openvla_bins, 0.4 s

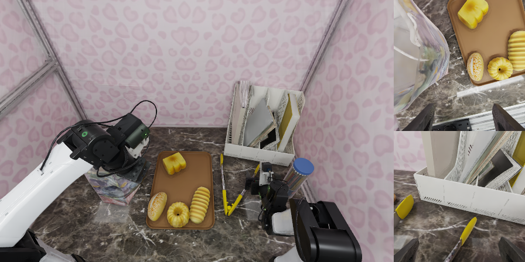R 262 179 838, -2 -51 86, 100 -6 -2, 93. L -195 126 613, 2 42 91, 94 30 -16, 70. Camera 810, 2 -71 -71

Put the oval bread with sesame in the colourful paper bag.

128 128 128 128 128 128 255 140 184 188 69 129 115 196
